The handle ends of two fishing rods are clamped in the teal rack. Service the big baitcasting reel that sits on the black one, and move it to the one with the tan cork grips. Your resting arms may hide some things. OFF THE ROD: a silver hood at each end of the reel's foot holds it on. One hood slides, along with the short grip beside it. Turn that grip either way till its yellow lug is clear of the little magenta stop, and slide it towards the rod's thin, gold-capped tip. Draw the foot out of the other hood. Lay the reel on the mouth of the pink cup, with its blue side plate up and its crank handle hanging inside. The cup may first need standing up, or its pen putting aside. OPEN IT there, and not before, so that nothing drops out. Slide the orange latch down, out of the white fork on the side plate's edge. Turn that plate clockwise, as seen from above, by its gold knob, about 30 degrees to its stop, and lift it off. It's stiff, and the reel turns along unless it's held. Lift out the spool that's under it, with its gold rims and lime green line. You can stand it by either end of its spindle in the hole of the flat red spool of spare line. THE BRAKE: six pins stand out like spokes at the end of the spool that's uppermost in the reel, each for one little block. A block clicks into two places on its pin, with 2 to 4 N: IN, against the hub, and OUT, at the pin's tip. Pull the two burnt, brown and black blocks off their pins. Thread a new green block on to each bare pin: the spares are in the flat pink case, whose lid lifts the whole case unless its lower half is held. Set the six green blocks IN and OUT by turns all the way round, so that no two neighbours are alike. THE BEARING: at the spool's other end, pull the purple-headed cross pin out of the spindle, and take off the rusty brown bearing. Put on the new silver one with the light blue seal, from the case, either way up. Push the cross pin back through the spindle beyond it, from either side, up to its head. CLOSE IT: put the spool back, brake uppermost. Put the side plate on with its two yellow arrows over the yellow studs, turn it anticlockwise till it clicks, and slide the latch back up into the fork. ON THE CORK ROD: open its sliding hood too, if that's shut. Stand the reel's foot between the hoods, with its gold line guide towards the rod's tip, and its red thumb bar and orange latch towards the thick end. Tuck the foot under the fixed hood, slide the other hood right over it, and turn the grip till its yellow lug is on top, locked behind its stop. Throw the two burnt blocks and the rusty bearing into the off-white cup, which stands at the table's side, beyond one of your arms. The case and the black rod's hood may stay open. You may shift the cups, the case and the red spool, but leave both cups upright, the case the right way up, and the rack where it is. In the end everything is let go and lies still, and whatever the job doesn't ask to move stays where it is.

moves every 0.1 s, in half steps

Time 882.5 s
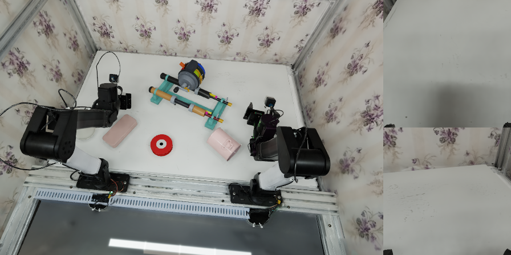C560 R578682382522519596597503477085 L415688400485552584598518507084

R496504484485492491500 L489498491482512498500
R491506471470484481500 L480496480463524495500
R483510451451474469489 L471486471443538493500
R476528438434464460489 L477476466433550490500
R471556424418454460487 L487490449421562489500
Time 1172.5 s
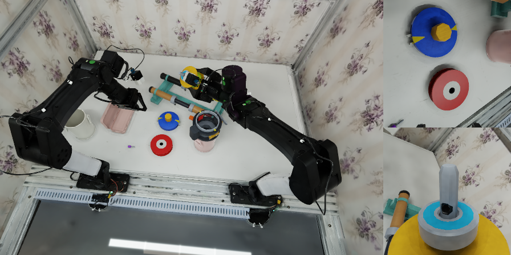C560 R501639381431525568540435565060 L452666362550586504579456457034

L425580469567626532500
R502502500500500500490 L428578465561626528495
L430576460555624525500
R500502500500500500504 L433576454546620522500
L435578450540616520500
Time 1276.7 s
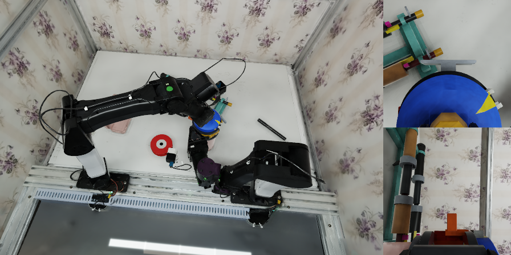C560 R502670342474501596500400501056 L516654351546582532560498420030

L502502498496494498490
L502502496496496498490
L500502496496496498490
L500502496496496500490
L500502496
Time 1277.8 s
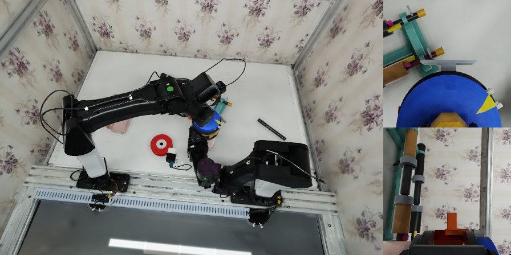C560 R502670342474501596500400501056 L516654351545583533562498421031

L498496502496498498505
L500494502
L503490506508508499495
L503490506510512501500
L503490506510514501500
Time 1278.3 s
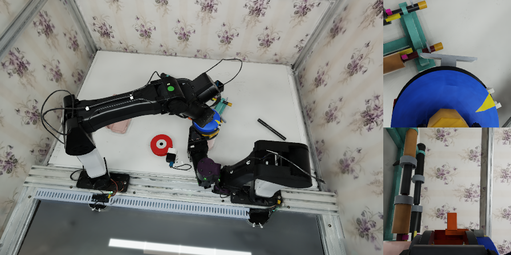C560 R502670342474501596500400501056 L516655350544584531567493426034

L503490506510514501500
L503490506510514501514
L503490506508512501514
L503492506508510501509
L499492510508506501500
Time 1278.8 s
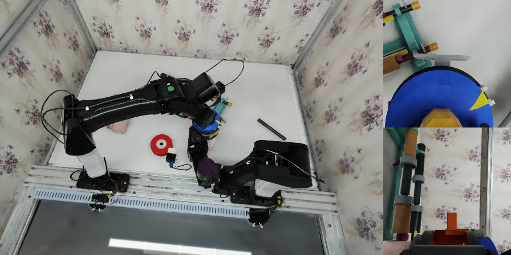C560 R502670342474501596500400501056 L516655349546584529563492422047

L499492510508504501500
L499492510508502501500
L499492510506500499500
L499492510506500499500
L494464505
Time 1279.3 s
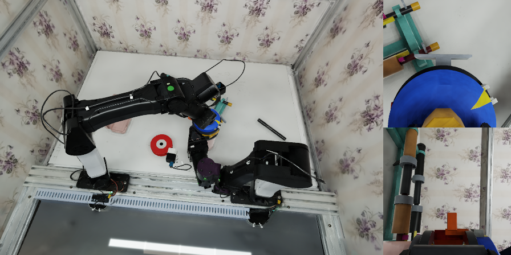C560 R502670342474501596500400501056 L516655350545584529561495421048

L491436495
L485416495494490476500
L478412496486480457500
L469428495477472444496
L473426493473468430500
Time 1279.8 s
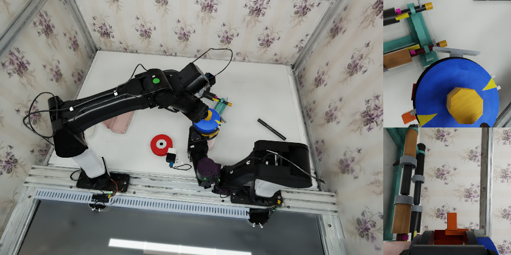C560 R502670342474501596500400501056 L508648351549582529568485429046

L489432491472468418495
L499442494472468414500
L506454497472468412500
L510454501474470412500
L510458503475470410494
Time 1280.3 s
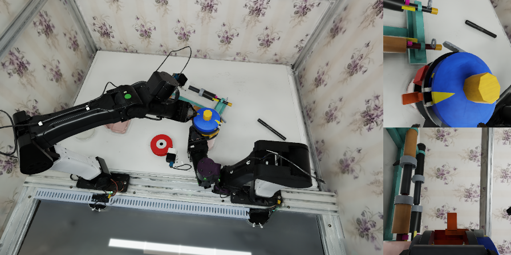C560 R502670342474501596500400501056 L500651350568566531572448453041

L508456503477468408494
L504460504479468406495
L503460506479468404500
L501468506479468404500
L499474506481468401500
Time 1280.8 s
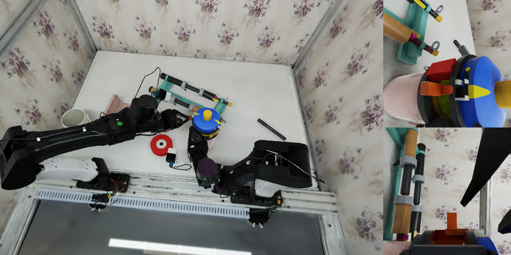C560 R502670342474501596500400501056 L495663350580544540554418482036

L495486507483468401494
L491494509482466399494
L500480516487468407495
L508464519493472410500
L525430528503480423500
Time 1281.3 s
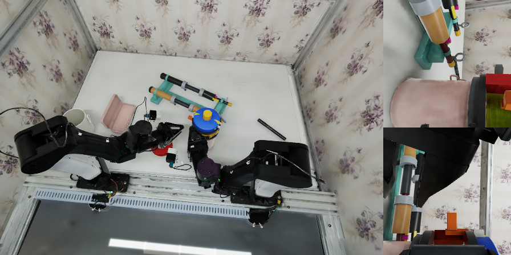C560 R502670342473501596500400501056 L492682352580528553529405507029

L535406533510486435500
L532392523515494444500
L525394512516498454500
L516412500513502465500
L512432497509502473500
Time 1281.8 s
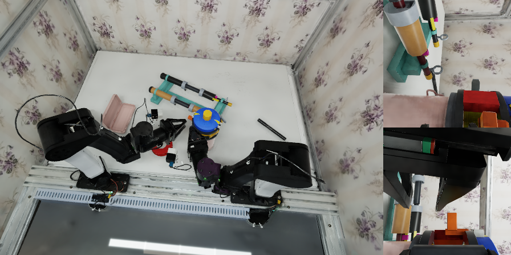C560 R502670342473501596500400501056 L495677356580514558513401506029

L512440495508502475500
L512440495508504477500
L510446495508504479500
L508458495506502483500
L506470495505502489500
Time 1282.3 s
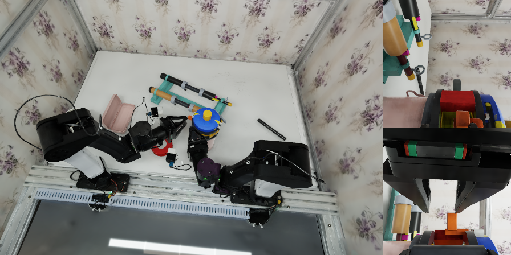C560 R502670342473501596500400501056 L496671356581505558504400503029

L504484496503502494500
L500494500
hold
L500506500
L500510500
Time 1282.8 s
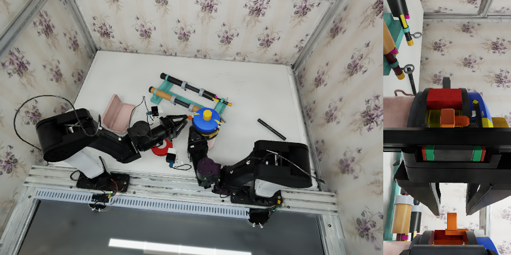C560 R502670342473501596500400501056 L497669356582502558501400501029

L500510500
L500510500
L500508500
L500508500
L500508500
L500508500
L500508500
L500506500
L498504500
hold
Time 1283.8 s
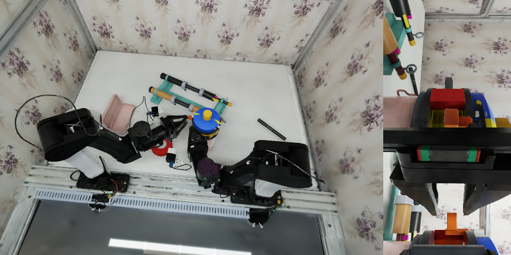C560 R502670342473501596500400501056 L497669356582503558502400502029

hold
L509502505
L517500510502502500500
L525498514504504498500
L530494515506504495500
L521478510507504493500
L511468505506502495500
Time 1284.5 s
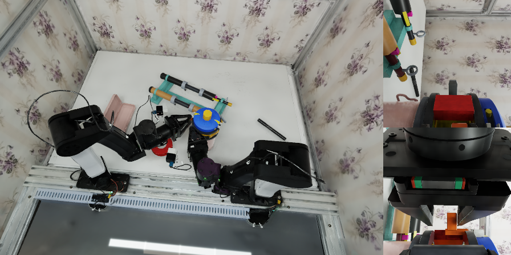C560 R502670342473501596500400501056 L501671358582503557502400502029

L502462502506502495500
L500458502506500495500
L502458502
L502466504
L500472504
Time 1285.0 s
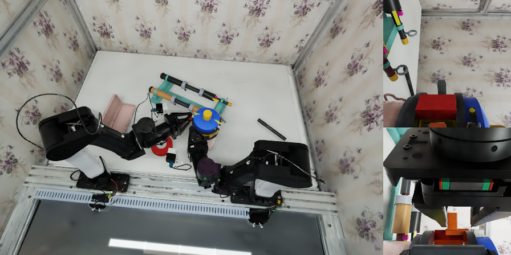C560 R502670342473501596500400501056 L501667358583502556502400502029

L500474504
L502472504506500495500
L502472504506500495500
L502472504506500495500
L500474504506500495500
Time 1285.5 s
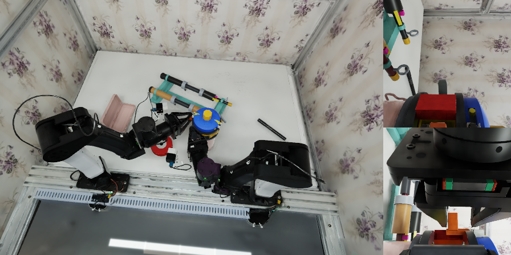C560 R502670342473501596500400501056 L501666358583503556503400502029

L500474504506500495500
L500478502506500495500
L500482502504500496500
L500490502
L500494502
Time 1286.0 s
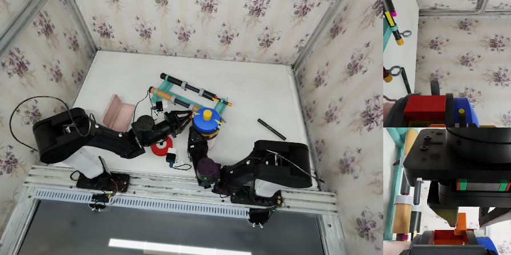C560 R502670342474501596500400501056 L501664358583501556501400500029

L500494500
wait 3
L498510496
L495522492
L472522481
L449522469502500502500
L428524481520506518500
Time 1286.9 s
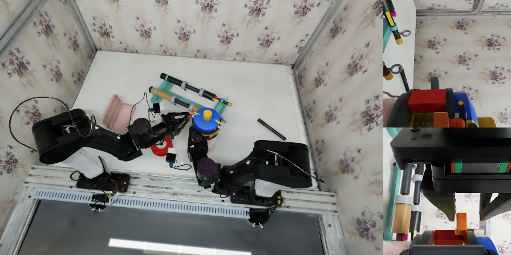C560 R502670342474501596500400501056 L497664356583498556499400497029

L420524502539510532500
L420534526557516549500
L428550523564524562500
R500476498 L435556516569530570500
R500450498 L440562508569534574500
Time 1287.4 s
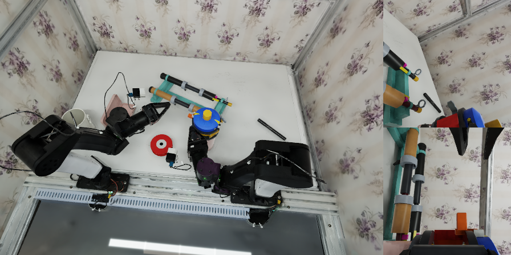C560 R502670342473502596498400501056 L477661368583496556524412459029

R502426500 L442564506568538576500
R500406504501502506490 L445560509568538576500
R500408502 L445552511569540574500
R500414502 L445554511567540572500
R502418502 L443558509563538568500
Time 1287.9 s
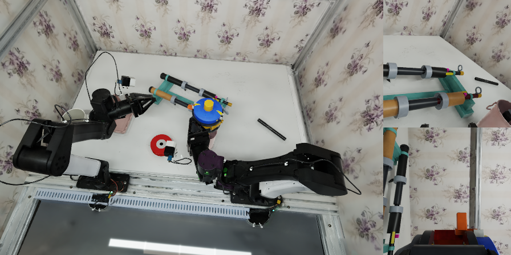C560 R501654342473501596500400501056 L462663378587509548547461421029

R502416502 L443562509558536565500
R500422520487498511490 L456564500543532554500
R498428538474494525490 L467566493528528544500
R494442565454490541490 L488562479508522525500
R487458576439482552490 L500556474495516513500
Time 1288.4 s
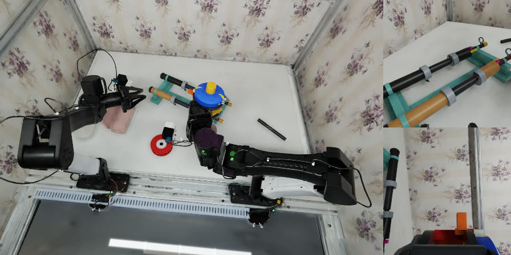C560 R501639351473510596511402514056 L452666383588521543543505410029

R483482570433478555490 L505548471486512505500
R475500557435476552490 L506540475482508502500
R468514545437474552490 L504538480480508498500
R464508544441474554490 L504534482480506498500
R463492556438474564490 L505528485482504498500
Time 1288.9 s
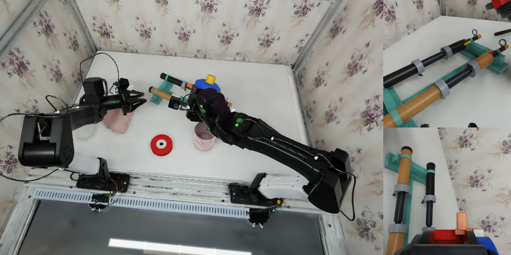C560 R501644366460542582532423555056 L453669381589523539539504408029

R460476568437476574490 L503518488488502497500
R457474572437476578490 L501510492492502499500
R452476567439474580490 L501508494494500499500
R447484559441474578490 L502506496
R447486557445474576490 L500504498
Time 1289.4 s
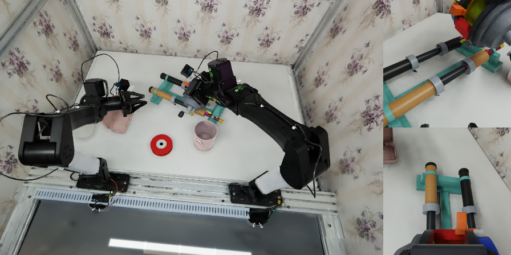C560 R500653383440556556550472582056 L453671380590524537538500408029

R441474552460476562490
R438462548473480551490
R432456543487484533490
R427458537496486520490
R441466530501490514490
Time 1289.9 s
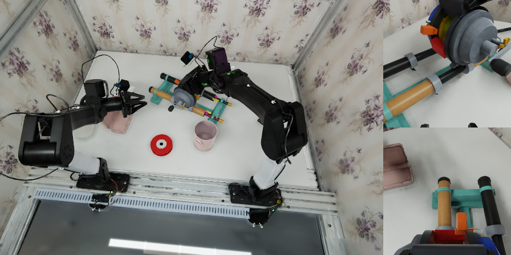C560 R492657395428555542549499587056 L453671380590525537539498408029

R450472521505492512490
R465470507507492511490
R474466504507494511490
R478466502507494511490
R478466502507494511490
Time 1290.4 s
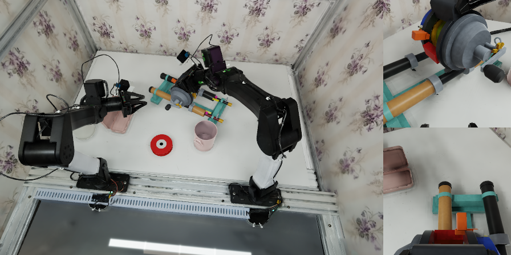C560 R489658396427556540548500587056 L453671380590524537539499408029

R478466502507494511490
R478466502507494511490
R480466502507494511490
R484466502507496509490
R488468505509498507490
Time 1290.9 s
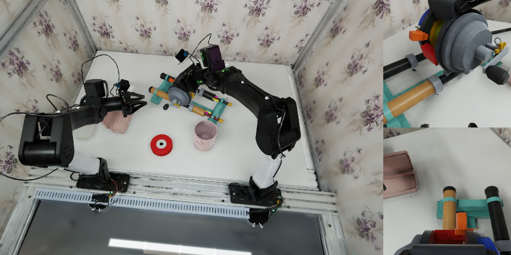C560 R487656396425553539546501589056 L453671380590524537539499408029

R495476507509500505490
R498486504506500503490
R502494500
R502498498
R504500498
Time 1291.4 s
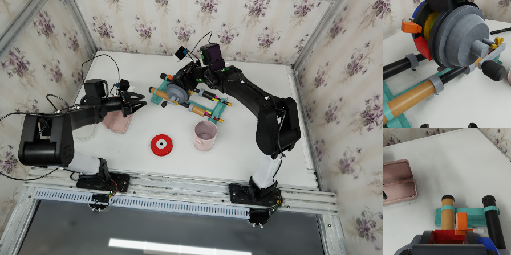C560 R486654397423550540546499589056 L453671380589525538539499408029

R504500498
R504500498
R504500498
R504500498
R504500498
R504500498
R504500498
hold
R502496498
R502496500
R502496500
hold
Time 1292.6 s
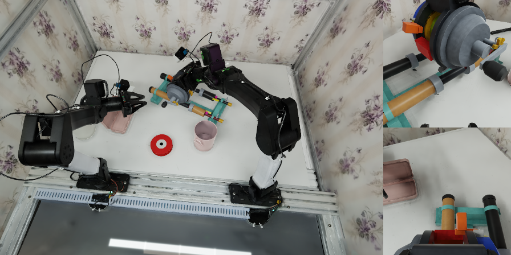C560 R486654397423550540546499589056 L453671380589525538539499408029

hold
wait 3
R498510502497502494490
R496518502495502490490
R494522503495502488490
R490522505495500490490
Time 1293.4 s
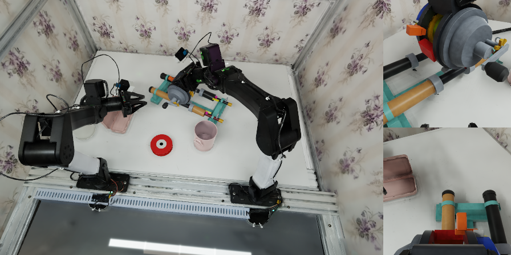C560 R487655396425553540547500588056 L453671380589525538539499408029

R489524507497500492490
R491530509
R493532509
R491530509
R491530509
R491530507
R491530507
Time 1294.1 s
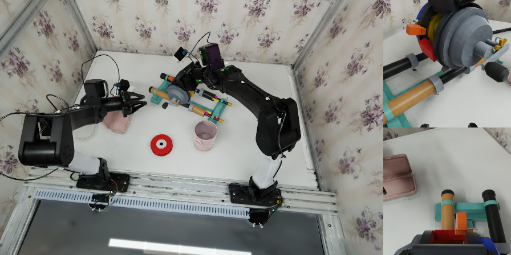C560 R486655396426554540547499588056 L453671380589525538539499408029

R491530507
R493528507
R495518507
R499504506
R498504504
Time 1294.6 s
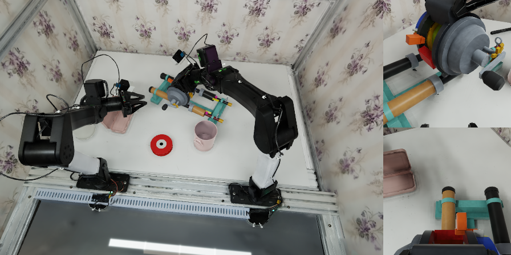C560 R485658397427555539547499588056 L453671380589525538539499408029

R500504502
R500504502
R502504502
hold
R502504500
R502504500
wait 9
R506504499505500510490
R512504499510500517490
R514506497510500523490
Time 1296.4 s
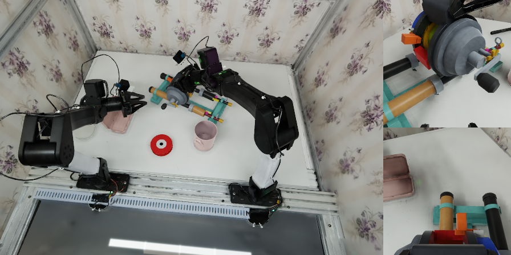C560 R485658397424550542546497589056 L453671380589525538539499408029

R513506493506500524490
R509508493504500522490
R504508496506500522490
R500508498506500516490
R496506500503500510490
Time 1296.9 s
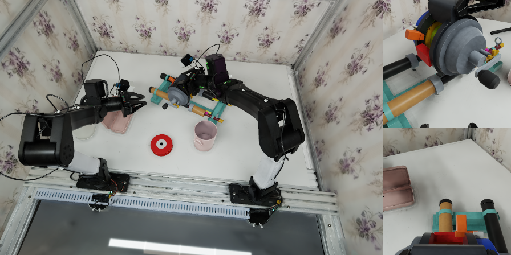C560 R488658397419539544547499588056 L453671380589525538539499408029

R496508500
R496508498
R496508498
R496508498
R496508498
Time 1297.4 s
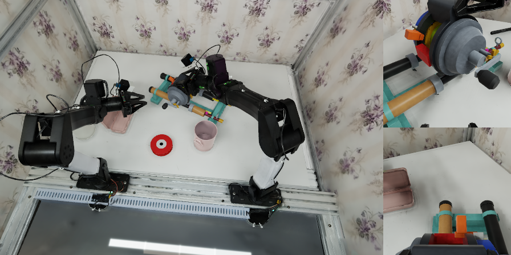C560 R488658397419538544548499588056 L453671380589525538539499408029

R496508498
R496508498
R489508495500496498490
R481506492
R479504492493496489490
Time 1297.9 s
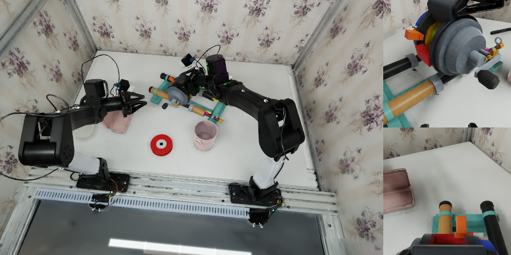C560 R488658397419538545548499588056 L453671380589525538539499408029

R479500494488496479490
R479494494488496479490
R485488489490496483490
R491480487493496489490
R495472488493496493490
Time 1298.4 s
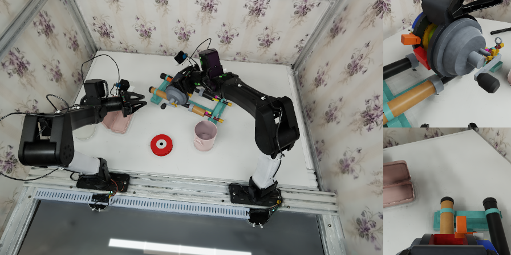C560 R484658397422547542547498588056 L453671380589525538539499408029

R499472490495498494490
R499472492
R499472492
R499472492
R499472494
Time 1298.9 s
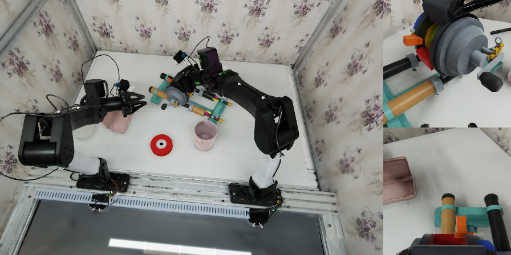C560 R484658397424550541547499588056 L453671380589525538539499408029

R499472494
R497472494
R498474496
R498476496
R500478498
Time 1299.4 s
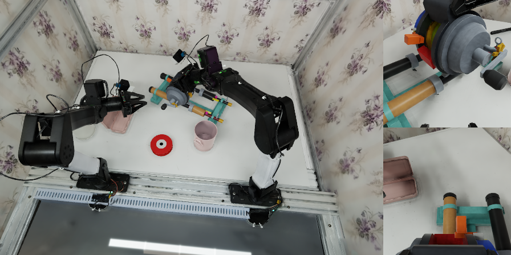C560 R484657396424551540546500589056 L453671380589525538539499408029

R500480498
R500480498
R500482498
R500484498
R500486498
R498492500
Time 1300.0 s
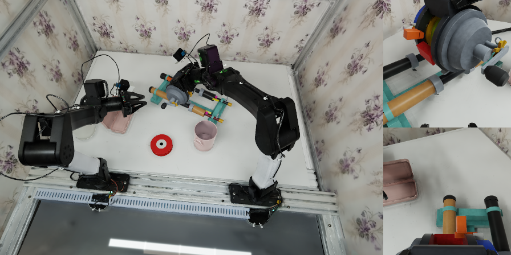C560 R484655396424550541546499589056 L453671380589525538539499408029

R498496500
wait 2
R503508506500500502490
R507516511500500504490
R507524511
R507534509
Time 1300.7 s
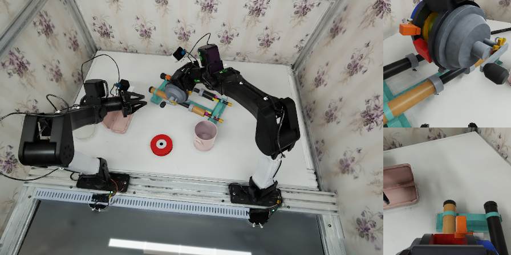C560 R484653396422547541545498589056 L453671380589525538539499408029

R509540505
R511538505494502499490
R511534505494502499490
R511532507
R511532507494502499490
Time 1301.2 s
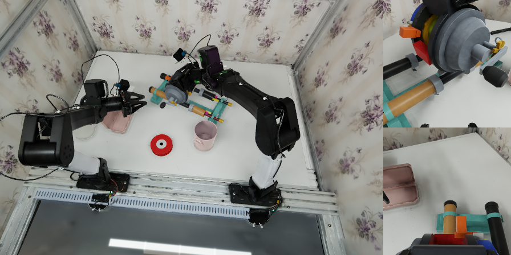C560 R484654396421547540545498589056 L453671380589525538539499408029

R511532507494502499490
R509532505494502499490
R504526504
R498520502
R496514502
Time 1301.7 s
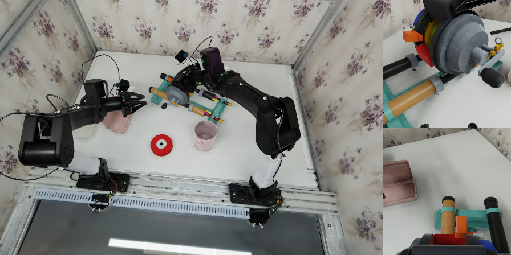C560 R485657397422548540546499589056 L453671380589525538539499408029

R498512502
R498508500
hold
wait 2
R504504496502502504490
R507504493507504511490
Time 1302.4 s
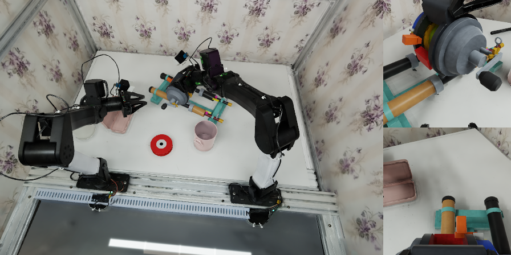C560 R485658397421546541545499589056 L453671380589525538539499408029

R511504491510504517490
R515506489510504519490
R511506493508504517490
R508506495507502515490
R506506497503504510490
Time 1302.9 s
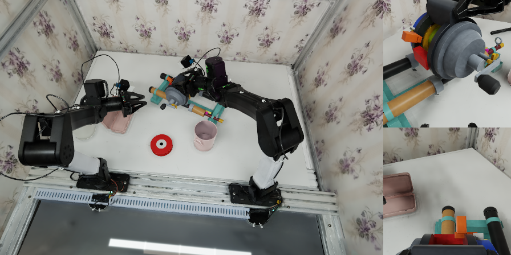C560 R486659396416532544546499589056 L453671380589525538539499408029

R504504500
R502504500
R500504500
R500504500
R500504500
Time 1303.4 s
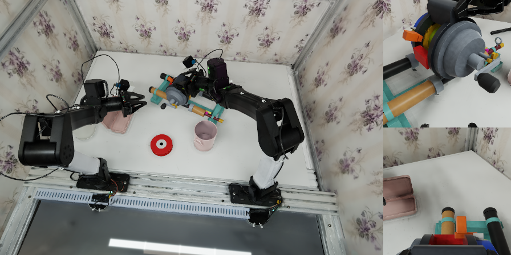C560 R487659396416531544546500589056 L453671380589525538539499408029

hold
R500504500
R500504500
R502504496
R501502494
R499502494502502496514
